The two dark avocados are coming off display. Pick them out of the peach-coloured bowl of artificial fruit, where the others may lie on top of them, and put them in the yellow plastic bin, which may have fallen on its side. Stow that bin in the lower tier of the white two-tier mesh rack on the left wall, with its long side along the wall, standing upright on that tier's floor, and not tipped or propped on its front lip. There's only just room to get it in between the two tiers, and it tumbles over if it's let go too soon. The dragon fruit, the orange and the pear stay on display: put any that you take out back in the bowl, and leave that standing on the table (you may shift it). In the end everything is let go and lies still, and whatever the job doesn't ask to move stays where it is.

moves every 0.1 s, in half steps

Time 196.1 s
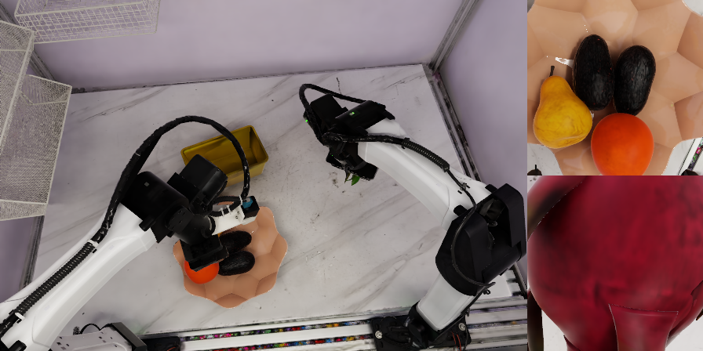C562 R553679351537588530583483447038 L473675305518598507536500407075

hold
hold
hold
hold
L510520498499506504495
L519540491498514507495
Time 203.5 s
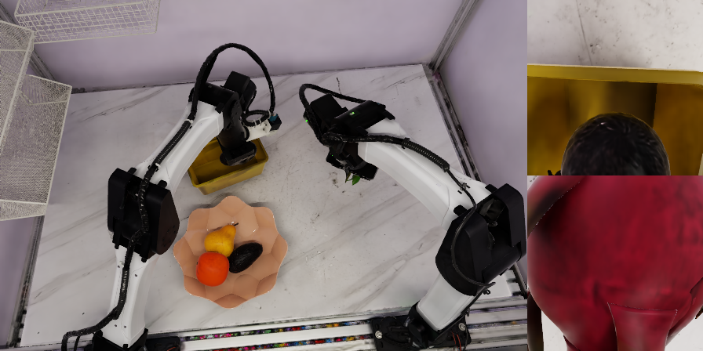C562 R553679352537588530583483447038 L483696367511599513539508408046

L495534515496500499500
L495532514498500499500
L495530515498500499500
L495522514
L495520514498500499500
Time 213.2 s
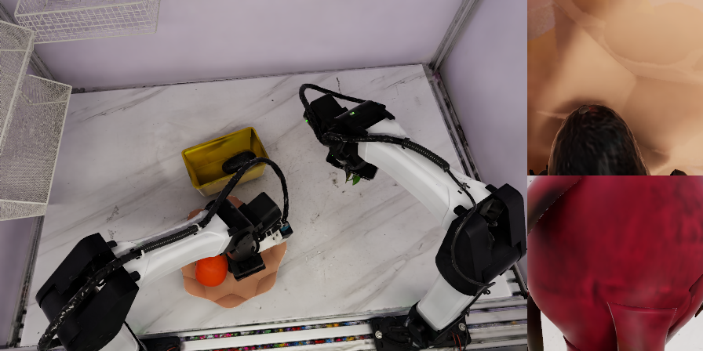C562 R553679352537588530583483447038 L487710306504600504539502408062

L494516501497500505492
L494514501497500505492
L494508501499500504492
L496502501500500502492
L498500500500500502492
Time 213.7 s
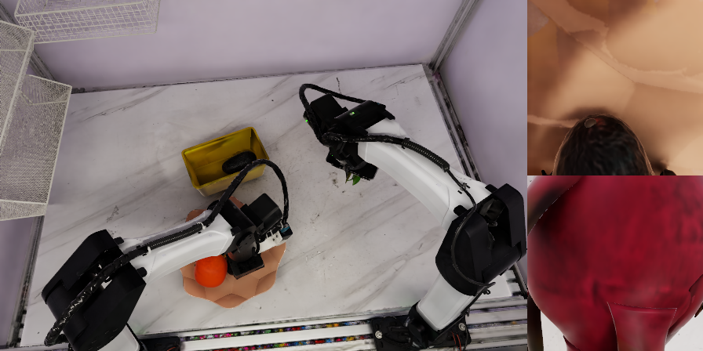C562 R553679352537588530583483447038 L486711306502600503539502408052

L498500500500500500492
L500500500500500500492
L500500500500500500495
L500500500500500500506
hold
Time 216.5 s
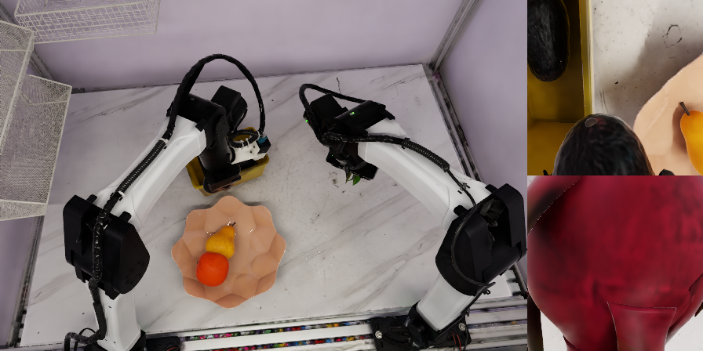C562 R553679352537588530583483447038 L474683346502600507538506408051

L478498581502510491500
L478506579500510492500
L477512569500510492500
L484532553497508495500
L492550537495508495500
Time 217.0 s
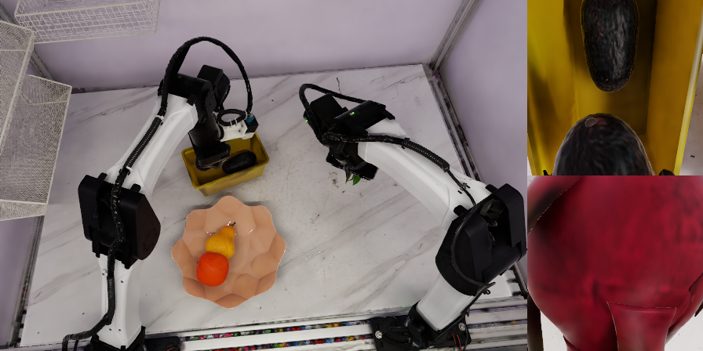C562 R553679352537588530583483447038 L468688361503600507536505407051

L500548525495508495500
L507550521497506495500
L508544517499504494500
L509544512499502494500
L508542508499502494500
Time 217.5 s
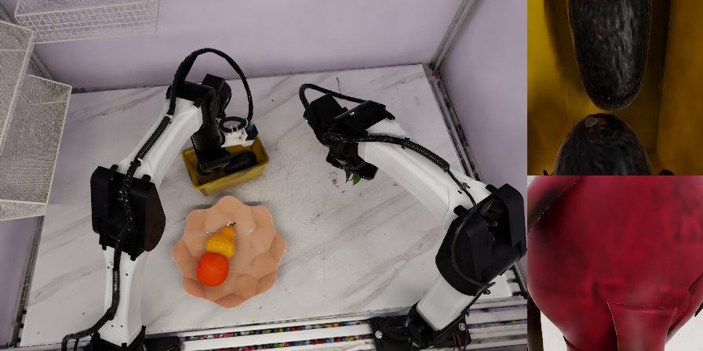C562 R553679352537588530583483447038 L467697362502600502534501406051

L509534510501502494500
L509526510501502494500
L509522512501500494500
L509522510501500494500
L506524507499500494500
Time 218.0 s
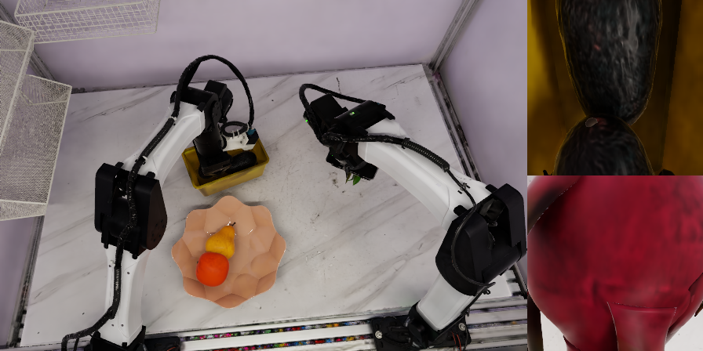C562 R553679352537588530583483447038 L467702362502600502534501406051

L505524505499500494500
L506522507499500494500
L508518506499500494500
L506514507499500494500
L505510505499500494500
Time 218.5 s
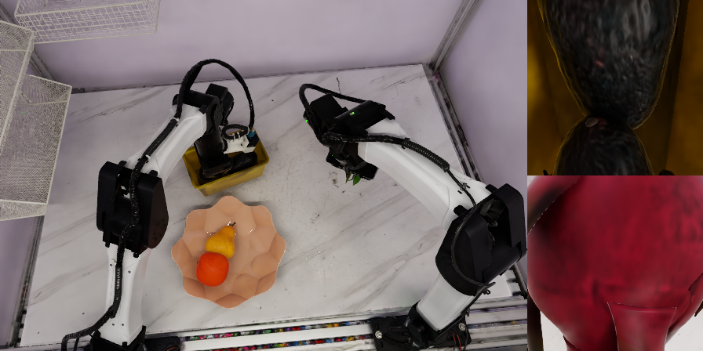C562 R553679352537588530583483447038 L467705362501600501534500406051

L505506505501500494500
L505504505501500494500
L505504505501500494500
L505502503501500494500
L505502503
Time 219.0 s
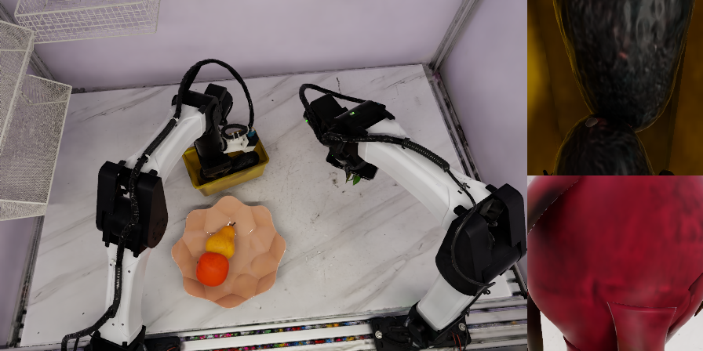C562 R553679352537588530583483447038 L468705363503600501534500406051

L504502501
hold
hold
hold
hold
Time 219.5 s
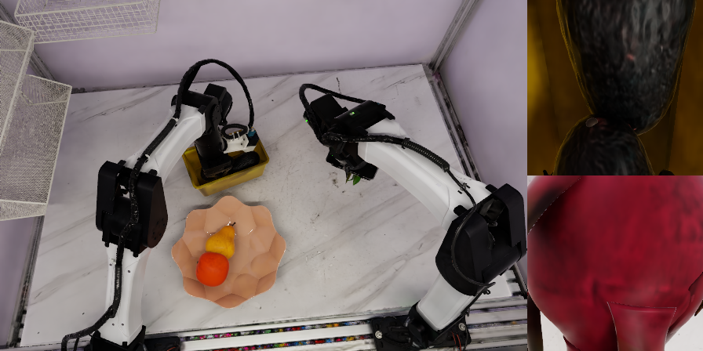C562 R553679352537588530583483447038 L468706363505600501534499406051

L500500500500500500514
L500500500500500500507
hold
hold
hold
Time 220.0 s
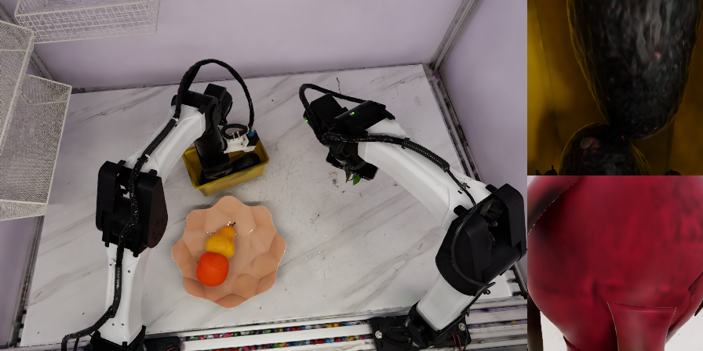C562 R553679352537588530583483447038 L468706363505600501534499406058

hold
hold
L498478499
L498456499502500500500
L499416496505500497500
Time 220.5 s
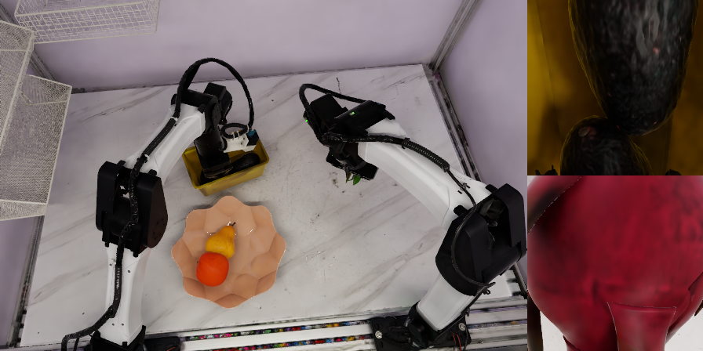C562 R553679352537588530583483447038 L468704363505600501534499406058

L499384496511502493500
L506376482516502482500
L511376469524502470500
L515388457528502461495
L523406466533504455495
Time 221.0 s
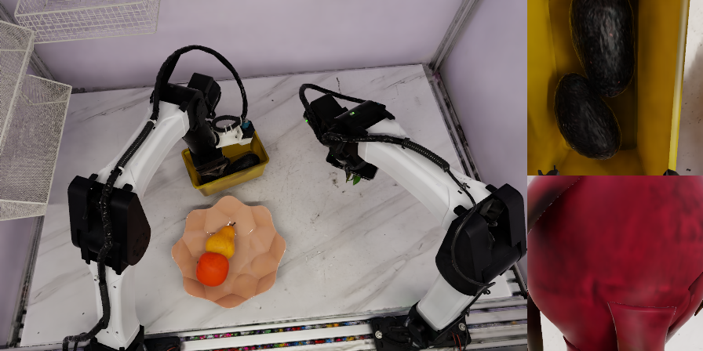C562 R553679352537588530583483447038 L469689357517598507534501406054

L531428482534504455492
L534444494533504457494
L533450500530504462500
L527450508528502471500
L523448509526502473500
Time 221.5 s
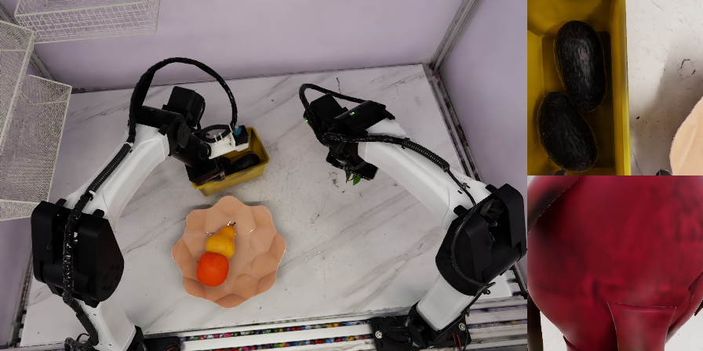C562 R553679352537588530583483447038 L472686352536592516533504406048

L520448507525500476500
L519450502523500476500
L518450500523500476500
L516450500523500476500
L514452505520498481500
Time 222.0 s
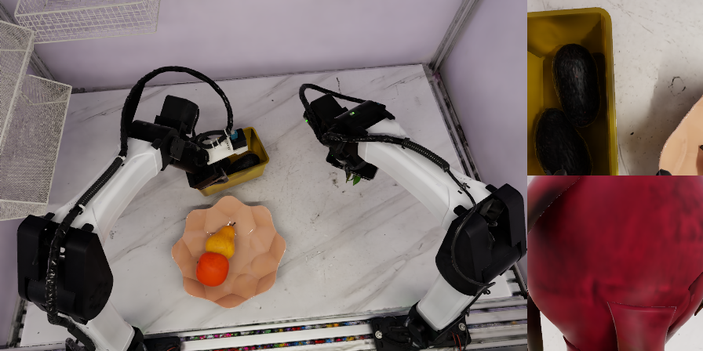C562 R553679352537588530583483447038 L474684350545587521532507405048

L511454510517498486500
L509456512514498489500
L506460509512498491500
L503462505510498491500
L503462505511498493500
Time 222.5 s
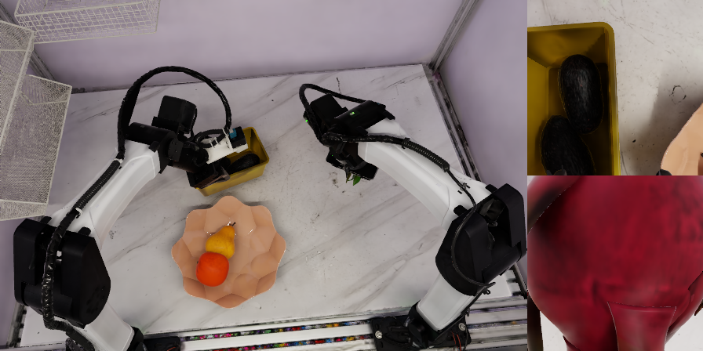C562 R553679352537588530583483447038 L475682351548584524532509406048

L501466506511498493500
L503478503507498496500
L500492502
L500504500
L500508498
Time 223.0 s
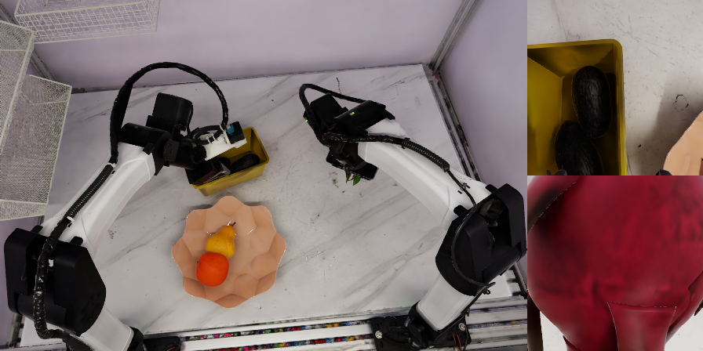C562 R553679352537588530583483447038 L475678351550582528534512407048

L500506498
L500504500
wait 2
L508516506
L515532511500496500500
L523560517498494500500
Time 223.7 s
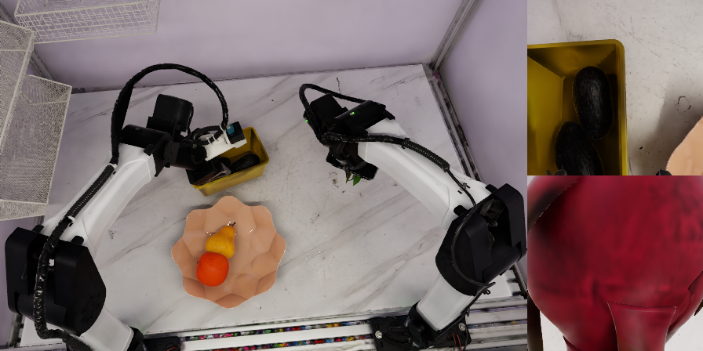C562 R553679352537588530583483447038 L476679352550581529535512407047

L525580519499492502500
L525574519499494502500
L519566518501494504494
L513552521503494503494
L510550518
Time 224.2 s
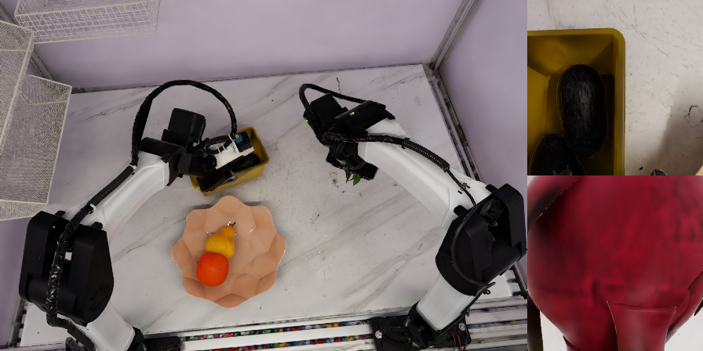C562 R553679352537588530583483447038 L479691353549582530538511408042

L509548512
L506546509
L506540507
L506538507
L507538504
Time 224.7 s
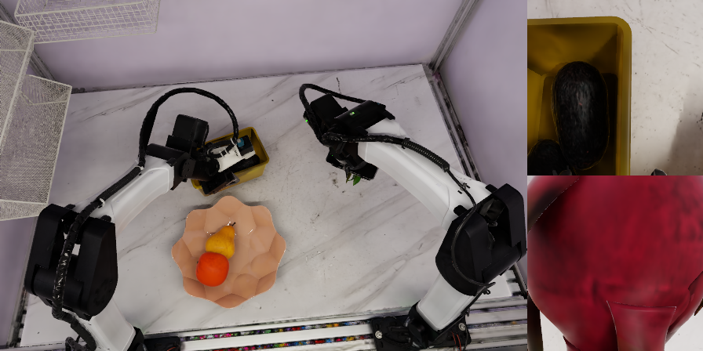C562 R553679352537588530583483447038 L479696354549581531539511409042

L507538504
L507536502
L504534501
L502528500
L502526500
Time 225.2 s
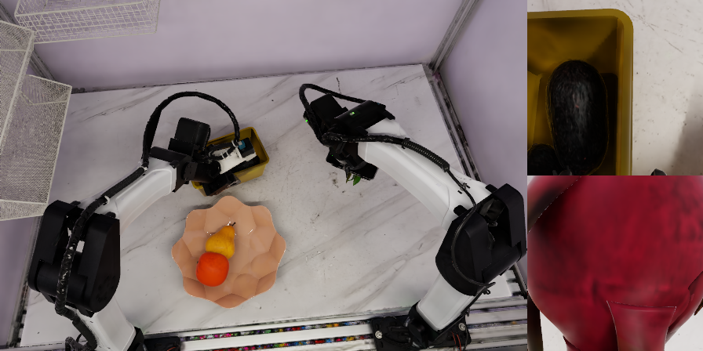C562 R553679352537588530583483447038 L480698355549581531539512409042

L502524500497500505460
L502524500497500505460
L501524498497500505481
L501524498
L501524498
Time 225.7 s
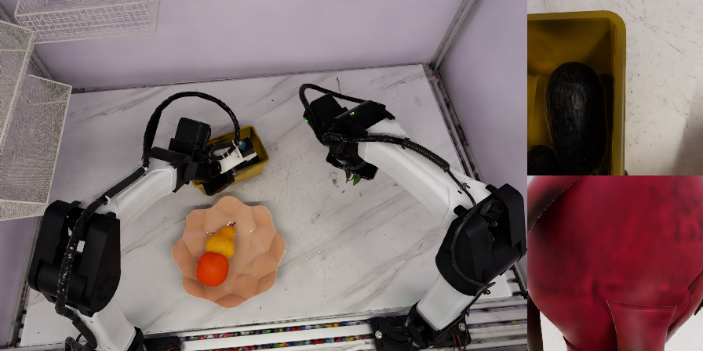C562 R553679352537588530583483447038 L480698355549581532539513409003

L501524498
L499524496
L499524496495500503498
L499522494495500503498
L499524494495500503498
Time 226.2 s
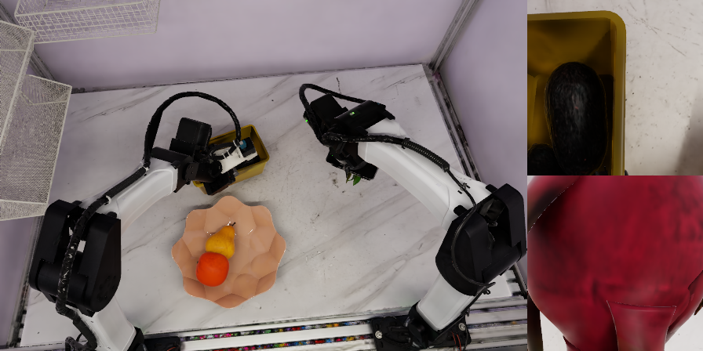C562 R553679352537588530583483447038 L480698356549581533539513409003

L499524494495502503498
L499524494495502503498
L499522494495502503498
L499522494495500503498
L499524494495500503498
R484500483 L495500495495500503498
R466500469499496502490 L493476496495502503498
R449500450499494504490 L489446496495500503498
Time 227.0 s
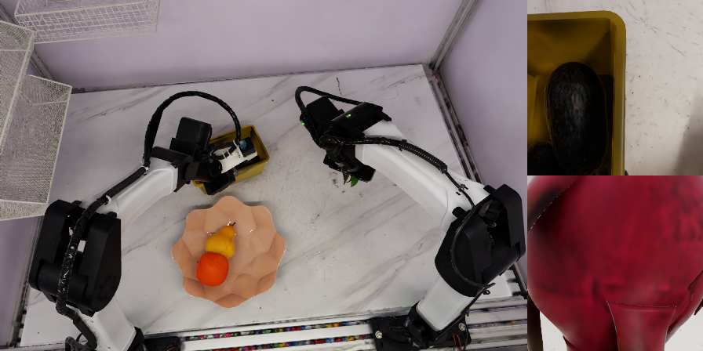C562 R550679350537588531584483449038 L480698355549582531539512409003

R440502438497492505490 L483418498
R440502430498494507490 L482394504500498502498
R460500446498498507490 L487404507
R460502444496500507490 L472396513508490498498
R457502440496500507490 L458388514510482498498
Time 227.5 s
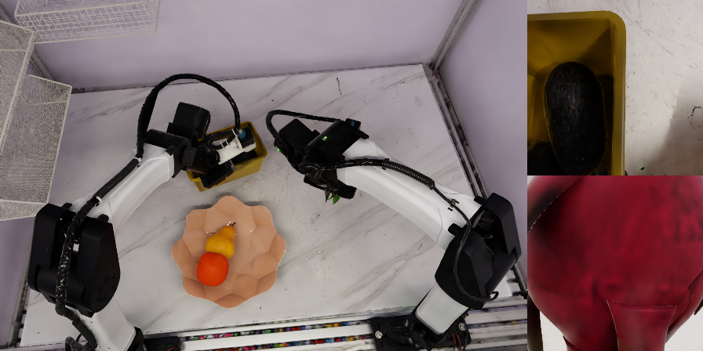C562 R539679340532589533588485454038 L478690355546585527540507409003

R444502429496498507490 L447372521510476498498
R455502441495498505490 L458382520514480497498
R457502442495500505490 L456392521514476497498
R455502441496500507490 L452408514512474497498
R443500433496498507490 L443410518510468498498
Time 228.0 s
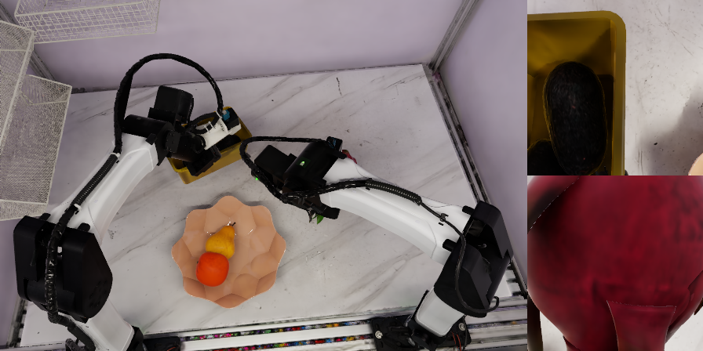C562 R528679329528590534590487459038 L470680358541585532552507415003

R452500446496498507490 L453414517514474497498
R453500448496498507490 L452408522516472496498
R450506446493500506490 L451410520516470496498
R440506436493498504490 L444408524516464498498
R450508446492498502490 L452414522518472498498
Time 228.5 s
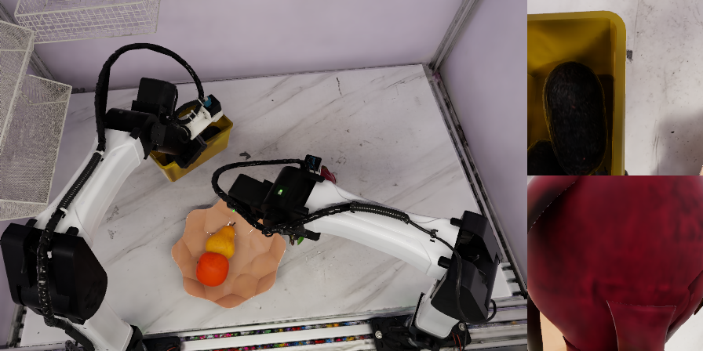C562 R517678319521591535593492465038 L462675361533586538567507426003

R454510447492498502490 L451412520518470498498
R456510443492500502490 L447410521518470498498
R443508435492498502490 L440406525518464498498
R454510445494498501490 L451410520518472500498
R456510445494498499490 L451412518518470500498
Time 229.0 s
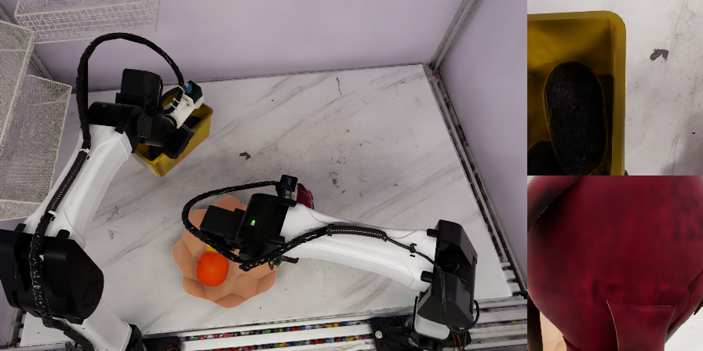C562 R506678309517592534595494470038 L454670364525586544578508438003

R456510445494498499490 L448414516516468500498
R442508438494496501490 L439410519516464500498
R456512445494498499490 L446414517516470500498
R460518446492498500490 L443418518516468500498
R460524444493498498490 L438424517515466501498
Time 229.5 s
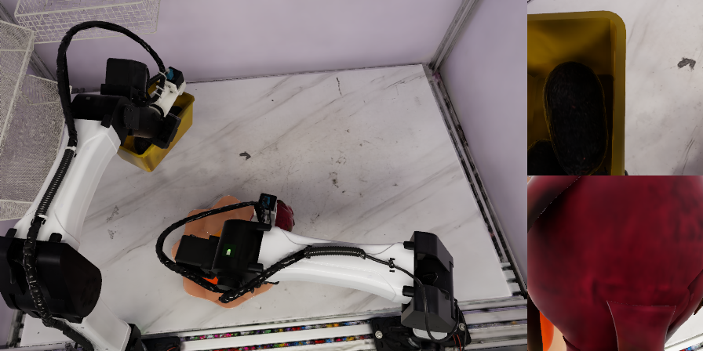C562 R496679300512593534596497474038 L446664366517585549588509453003

R451526442494498499490 L434424518513464501498
R456548443493496498490 L419424523513458501498
R469566456493498498490 L410430528511454502498
R483564473495502497490 L419446521509460502498
R491572481495502495490 L414452518507460502498
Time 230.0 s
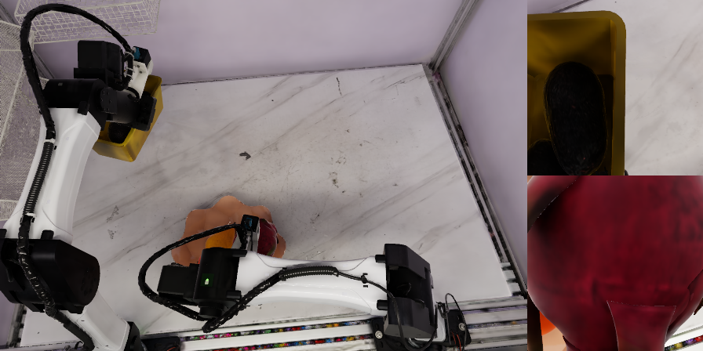C562 R489686292510594533597497477038 L433656371505584554596510475003

R494576485495502495490 L411454515507462502498
R497574488495502495490 L413450517507464502498
R497574488495502497490 L405452516507464504498
R497570488 L403458515507466504498
R498562490 L416462510507470504498
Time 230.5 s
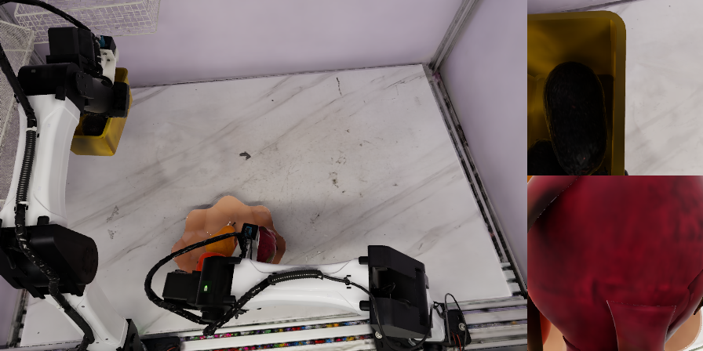C562 R489696292511594532597496477038 L418654375494585553599510495003

R498546490 L419466507507474504498
R498532490 L425466505507476504498
R502524489497502495522 L444464505510484506498
R506522490496502493522 L462464503510488506498
R508522490496502493515 L479464499510494506498
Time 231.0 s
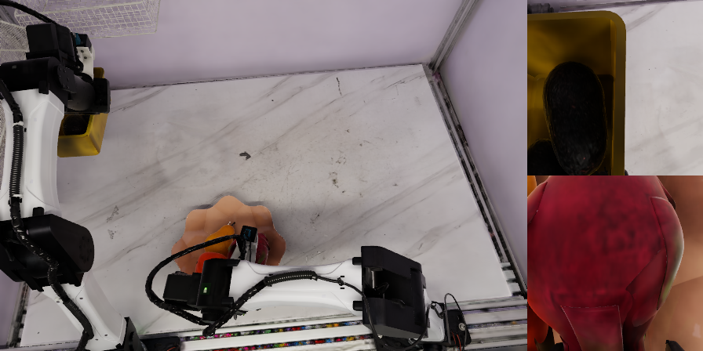C562 R488699292511594532597497476058 L409654376488585551599511505003

R508518490497500495500 L486464501509496504498
R506510490 L486464501510496506498
R505506495 L486464501510496506498
R503504497 L486468501509496504498
L490472500507496502498
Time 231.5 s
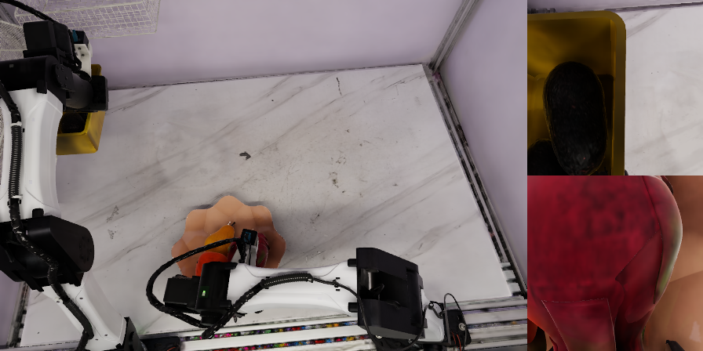C562 R488701290512594531597495477058 L408652376487584553599512506003

R501480494 L492480500505498503498
R495456489 L496486499
R495426487500502500500 L499496496
R495404487
R504414491501504498500
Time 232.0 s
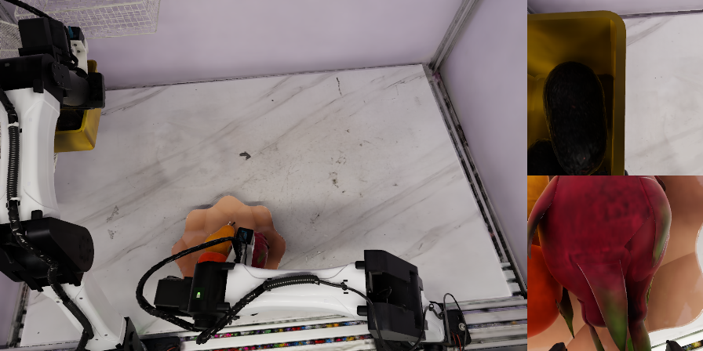C562 R486692288510595531597497476058 L407650376485583554599513507003

R527432518501512496500
R546446545501520494500
R554450561501524496500
R553448578502528501500
R552446582504528507500
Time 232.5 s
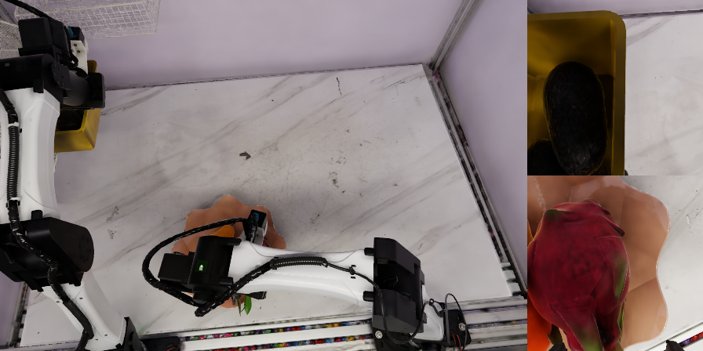C562 R492686296518594529593493464058 L407650376485583554599513507003

R552448582504526509500
R543458562504520507500
R545464561505518505500
R548468565505520505500
R555466575505522505500
